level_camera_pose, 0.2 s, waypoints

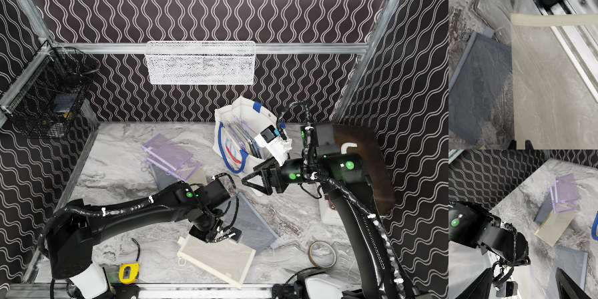R 75 542 355, -82 53 24, 50 43 75, 70. L -25 784 296, 31 95 -1, -47 14 -87, 11. Camera 885, 0 78 63, 100 0 0
R519635339418553524550543575070 L494696324531595499453514413011

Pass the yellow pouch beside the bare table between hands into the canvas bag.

R519635339418552525550542576070 L495688329551585512477527406000
